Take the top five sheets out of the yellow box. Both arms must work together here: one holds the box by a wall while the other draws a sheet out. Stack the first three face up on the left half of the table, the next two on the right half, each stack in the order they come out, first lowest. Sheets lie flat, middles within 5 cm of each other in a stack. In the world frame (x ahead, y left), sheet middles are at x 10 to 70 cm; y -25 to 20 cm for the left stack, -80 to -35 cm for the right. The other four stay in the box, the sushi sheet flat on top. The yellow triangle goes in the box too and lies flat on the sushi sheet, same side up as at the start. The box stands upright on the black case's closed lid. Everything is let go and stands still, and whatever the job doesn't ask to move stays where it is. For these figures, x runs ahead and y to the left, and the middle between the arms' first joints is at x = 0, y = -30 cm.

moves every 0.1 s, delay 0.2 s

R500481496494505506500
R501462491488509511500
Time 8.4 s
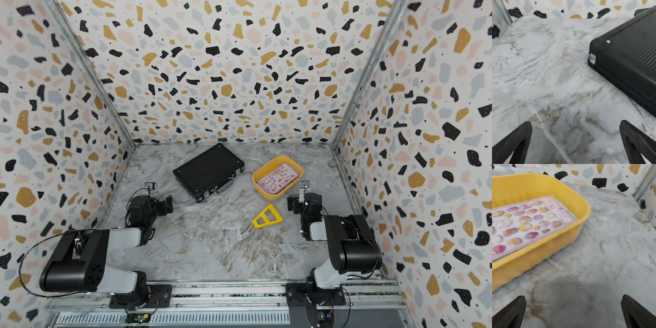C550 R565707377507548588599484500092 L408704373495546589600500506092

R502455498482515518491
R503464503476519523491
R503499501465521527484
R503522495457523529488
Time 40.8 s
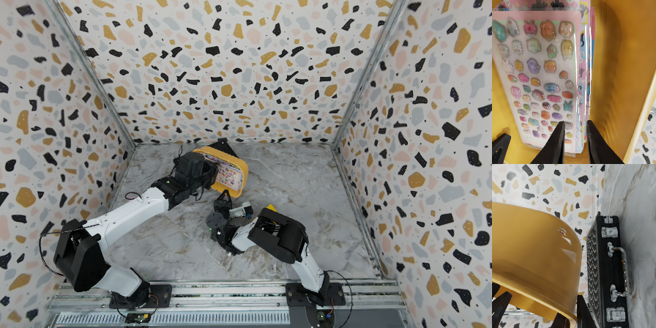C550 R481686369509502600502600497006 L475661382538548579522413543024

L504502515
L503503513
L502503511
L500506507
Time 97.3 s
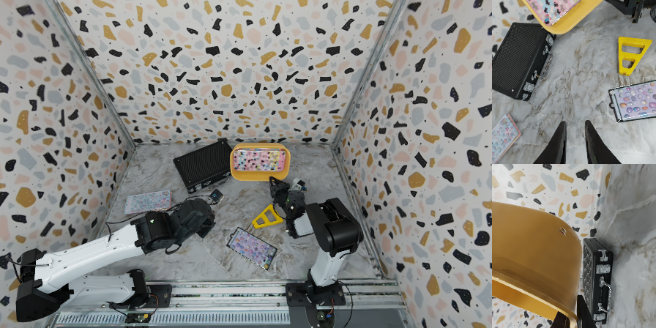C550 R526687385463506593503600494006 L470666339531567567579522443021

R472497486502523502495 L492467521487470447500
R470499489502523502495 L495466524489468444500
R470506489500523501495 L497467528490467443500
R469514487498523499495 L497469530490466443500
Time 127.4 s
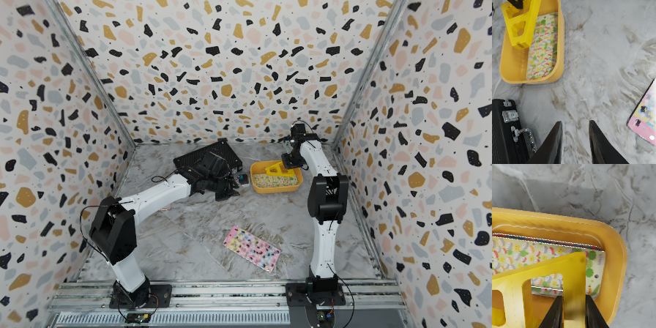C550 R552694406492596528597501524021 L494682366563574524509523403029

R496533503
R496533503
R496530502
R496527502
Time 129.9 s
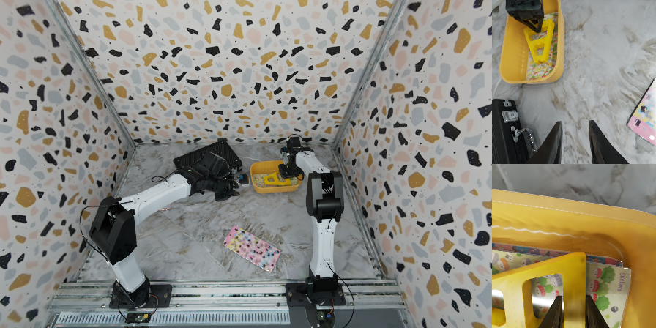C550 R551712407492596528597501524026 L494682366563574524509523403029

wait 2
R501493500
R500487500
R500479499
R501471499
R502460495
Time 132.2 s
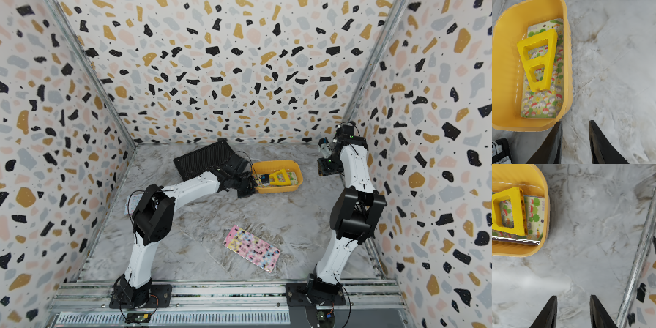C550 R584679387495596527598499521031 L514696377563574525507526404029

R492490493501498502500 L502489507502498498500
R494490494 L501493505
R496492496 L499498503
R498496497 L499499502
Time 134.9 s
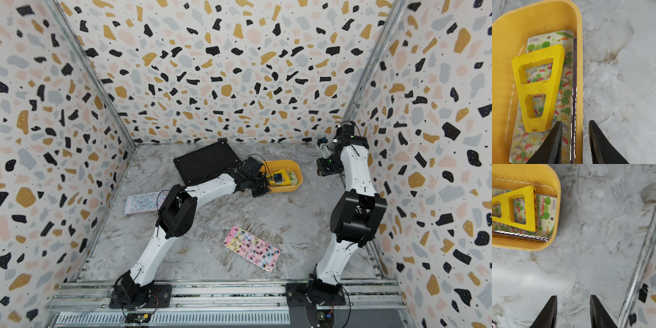C550 R582676385492596528597501524031 L529706385564571527512526404029

L506500497
L506500497
L506501496
L505501496
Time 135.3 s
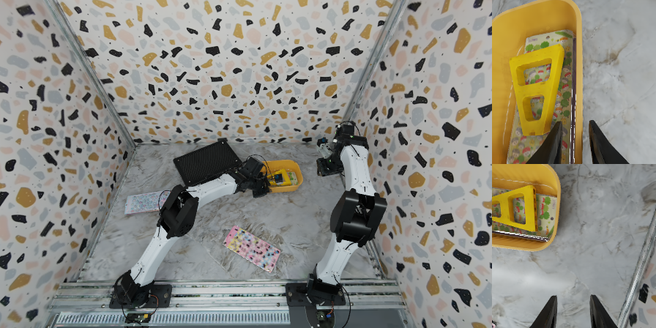C550 R582676385492596528597501524031 L530706385564571527512526404029

L504501498
L501502499
L500502500
hold
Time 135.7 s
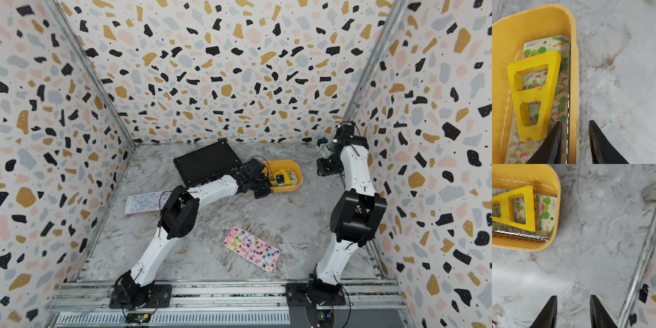C550 R582676385492596528597501524031 L532706384565571527511526404029

hold
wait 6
L499501501499500500479
L499501501500500500479
L499500500500500500489
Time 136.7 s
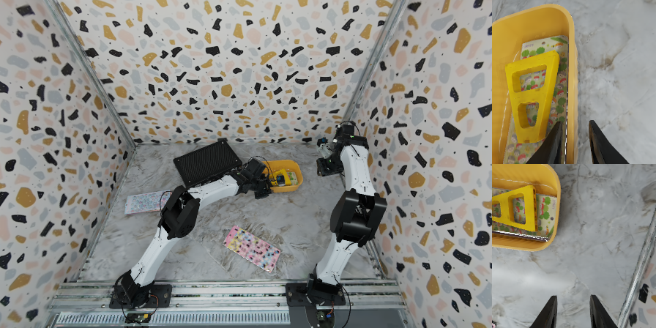C550 R582676385492596528597501524031 L532706384565571527511526404024

hold
hold
hold
L499501499499500500492
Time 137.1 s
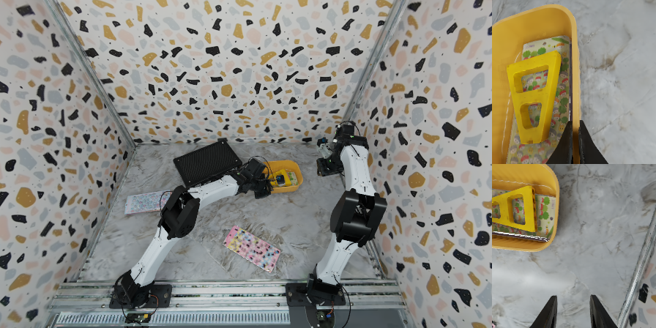C550 R582676385492596528597501524031 L532706384565571527511527404007

L499501499499500500492
L499501499499500500495
L499501499499500500495
L499501499499500500495
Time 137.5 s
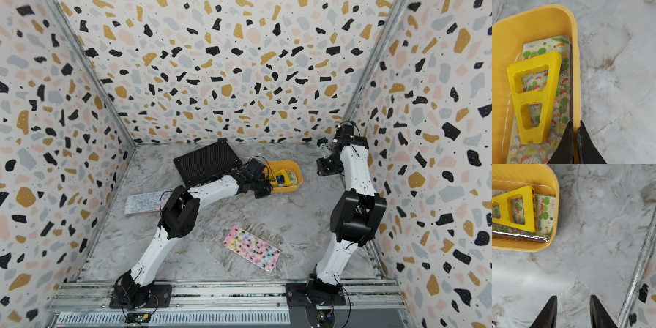C550 R582676385492596528597501524031 L532706384565571527511527404006

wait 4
L499489499
L499478499
L497462498
L495447496
L494435495
L494423495504501497495
L490416497506501496495
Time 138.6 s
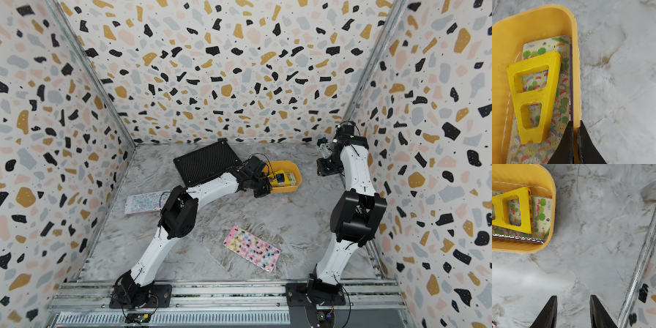C550 R582676385492596528597501524031 L530703383562574524511522403006

L487409500508501494495
L477413507509498492495
L468421512510495492495
L457435517510493493495
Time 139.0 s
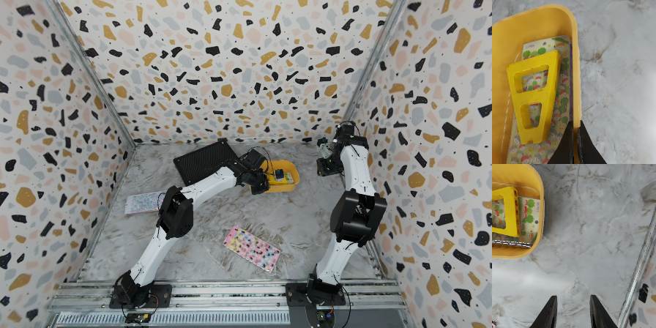C550 R582676385492596528597501524031 L526695381559578521511518402006

L451448519509492494495
L450457521509492494495
L453459523511492494495
L456456524512493493495
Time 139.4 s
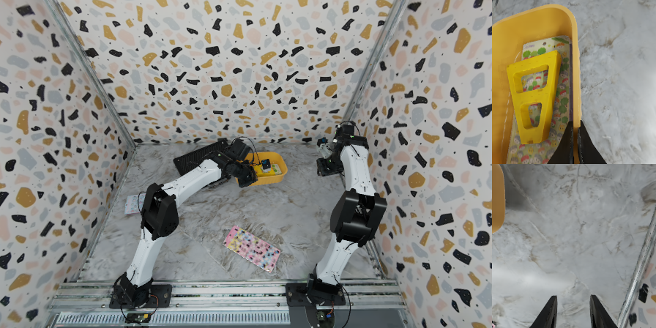C550 R582676385492596528597501524031 L510687385556579525520517404006

L456454524513492493495
L452458526513492494495
L450461526512491495495
L451462525512492496495
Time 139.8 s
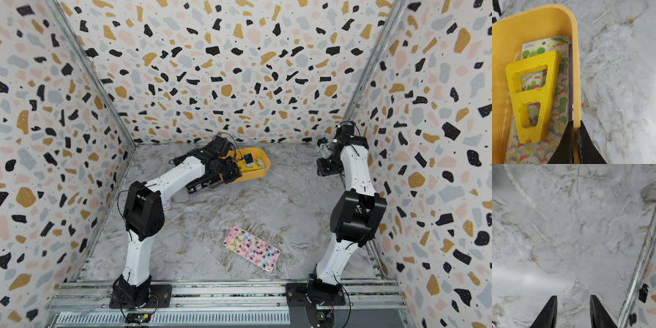C550 R582676385492596528597501524031 L494686390554579531530516406006

L453462523512493496495
L453463521512493497495
L453464521512494498495
L454465521512494498495
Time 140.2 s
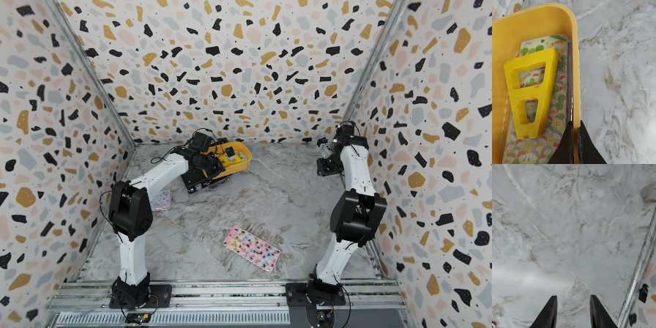C550 R582676385492596528597501524031 L477685396550578537541516410006

L455466521512494499495
L470471515512497499495
L483475510512500499495
L497481505511503499495
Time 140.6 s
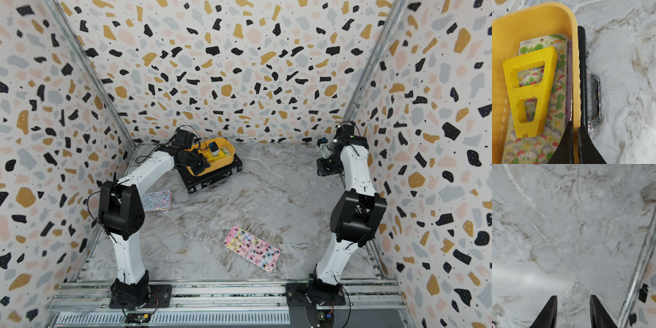C550 R582676385492596528597501524031 L458685402545579543552516416006

L503486504511504499495
L503489504510503499495
L503491503509503499495
L502492502507502499495
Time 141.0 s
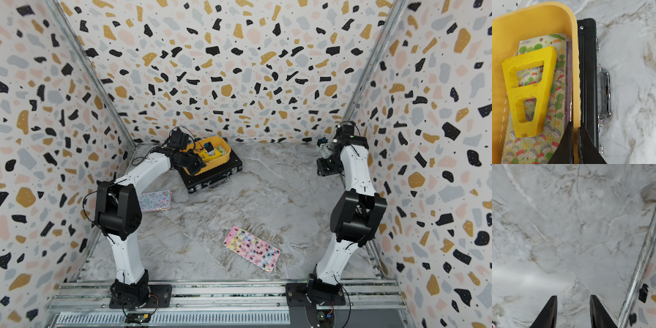C550 R582676385492596528597501524031 L455687404545577546553518417006

L502494501506502500495
L501496499505502500495
L501498498504502500495
L501496497503502501495
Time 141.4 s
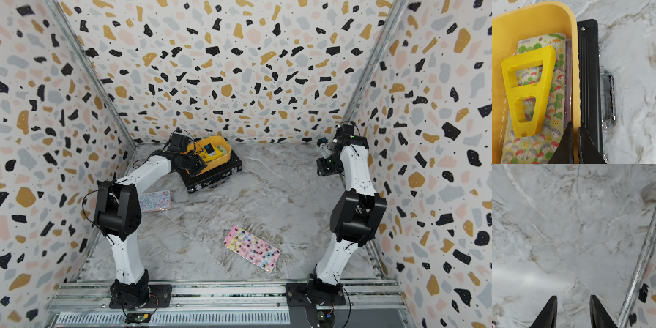C550 R582676385492596528597501524031 L456689405546574548553521418006

L500494497
L500493496
L500493496
L500493496
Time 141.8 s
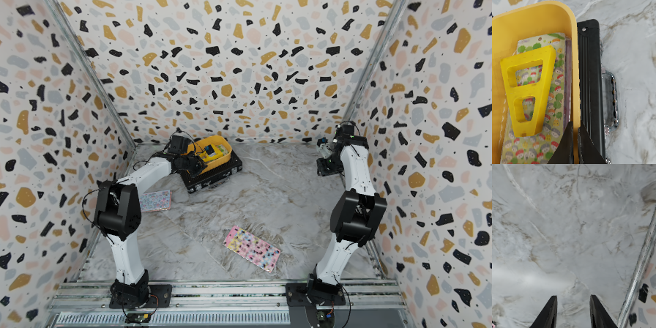C550 R582676385492596528597501524031 L456690405546573550552523418006

L500493496
L500493496
L500493496
L500493497
L501494498
L501495500
L501495502
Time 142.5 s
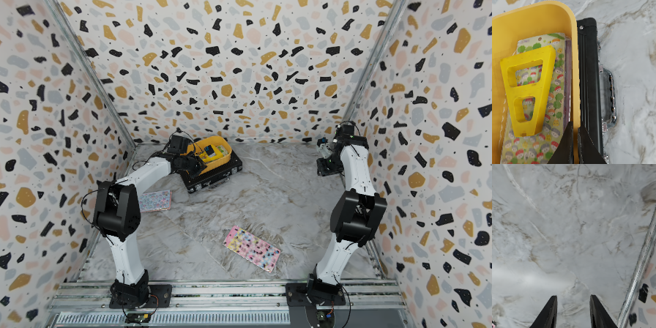C550 R582676385492596528597501524031 L456690404546574549551522417006

L502495503
L502496503
L501496503
L500496503
L500496503
L500496503
L500496503
L500496503
L500496503502500499527
L501496503502500499527
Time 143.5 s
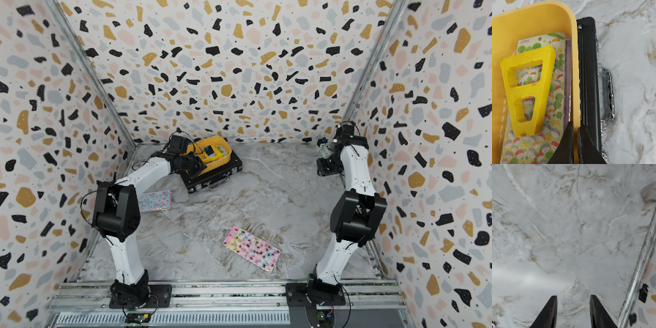C550 R582676385492596528597501524031 L456690404546574548551522417006

L501497502502500499519
L501503500
L500508498
L500510497496500500500
